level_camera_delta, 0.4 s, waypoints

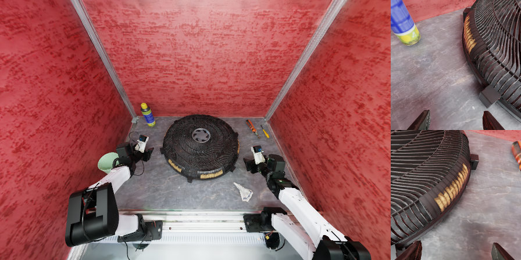R 332 682 345, -17 57 81, 96 -9 26, 66. L -286 682 416, 23 52 82, 94 11 -33, 51. Camera 797, 1 77 63, 100 -1 0

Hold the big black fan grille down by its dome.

R482516416465468487499 L517522503472556517499
